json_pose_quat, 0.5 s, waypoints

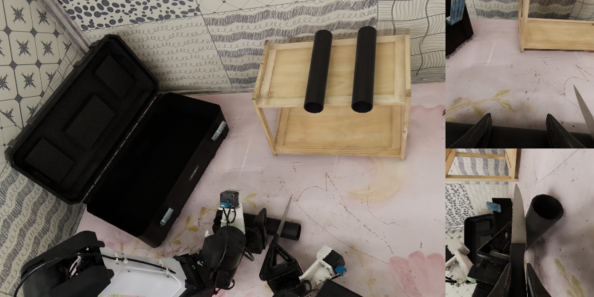R 253 -13 61, 85 47 -23, -20 -13 -97, 18. L 339 60 52, 90 -10 -43, -8 -100 6, 61. Camera 0 -205 866, 50 36 -79, 19 -93 -30
{"right": {"position": [0.253, -0.013, 0.061], "rotation": [0.530, -0.678, 0.395, -0.321], "gripper": 0.018}, "left": {"position": [0.339, 0.060, 0.052], "rotation": [0.047, 0.845, -0.016, 0.533], "gripper": 0.061}}

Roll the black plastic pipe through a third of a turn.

{"right": {"position": [0.201, -0.025, 0.069], "rotation": [0.542, -0.705, 0.355, -0.286], "gripper": 0.000}, "left": {"position": [0.325, 0.063, 0.026], "rotation": [0.039, 0.867, -0.038, 0.495], "gripper": 0.060}}
